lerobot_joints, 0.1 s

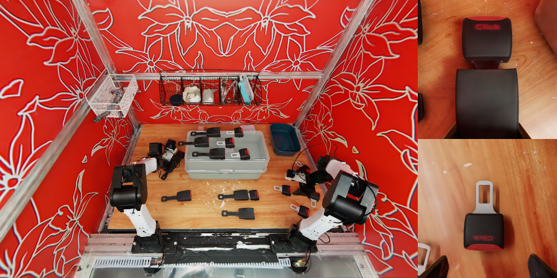R joints -31 95 59 -62 -23 -109, 244 -375 63, 10 41 -91, 97 -24 0, 74. L joints 4 102 54 -13 17 27, 400 284 30, 48 -26 -84, -46 -89 1, 48. Camera -129 66 887, 65 0 -76, 0 -100 0
{"right_j1.pos": -30.8, "right_j2.pos": 95.3, "right_j3.pos": 58.8, "right_j4.pos": -62.0, "right_j5.pos": -23.4, "right_j6.pos": -109.5, "right_grip.pos": 75, "left_j1.pos": 4.3, "left_j2.pos": 102.2, "left_j3.pos": 54.2, "left_j4.pos": -12.8, "left_j5.pos": 16.6, "left_j6.pos": 27.0, "left_grip.pos": 49}

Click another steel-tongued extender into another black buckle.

{"right_j1.pos": -30.9, "right_j2.pos": 95.4, "right_j3.pos": 58.6, "right_j4.pos": -62.2, "right_j5.pos": -23.5, "right_j6.pos": -109.6, "right_grip.pos": 76, "left_j1.pos": 4.1, "left_j2.pos": 102.6, "left_j3.pos": 52.9, "left_j4.pos": -11.1, "left_j5.pos": 16.1, "left_j6.pos": 27.1, "left_grip.pos": 68}
